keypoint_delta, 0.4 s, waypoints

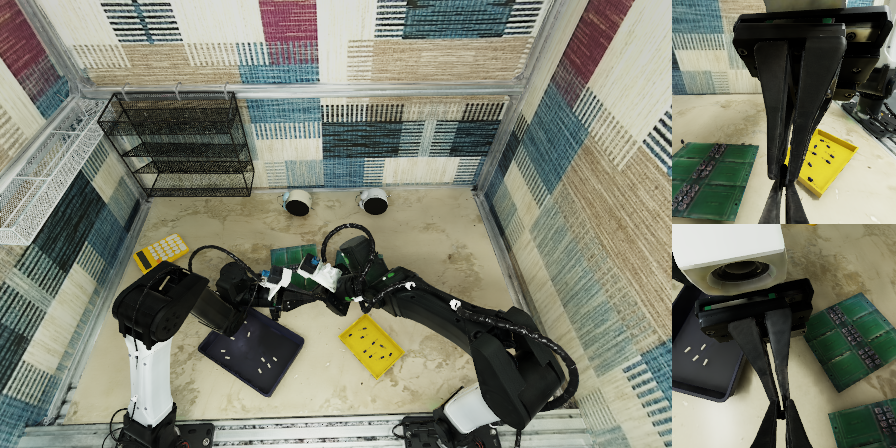R -51 747 401, -72 66 23, 31 1 95, 6. L -66 772 403, 100 0 -6, -6 -1 -100, 3. Camera 884, 0 77 63, 100 1 0

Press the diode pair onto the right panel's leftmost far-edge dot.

R500500500502500506498500494 L500500499498500474501500528
